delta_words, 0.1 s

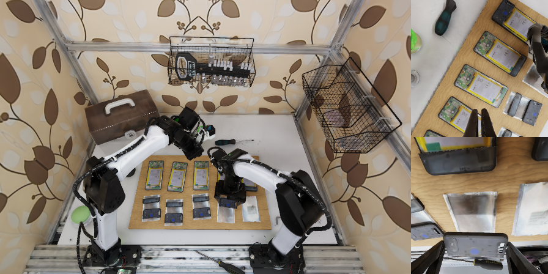R 100 820 308, -2 97 -22, 99 -1 -16, 72. L -22 713 468, 40 90 16, 49 -6 -87, 2. Camera 894, 1 79 61, 100 -1 0

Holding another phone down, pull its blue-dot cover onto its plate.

R left 11 down 20 near 26 tipaway 10 ccw 4 close 41 L right 1 up 5 near 10 tipnear 1 cw 1 close 1
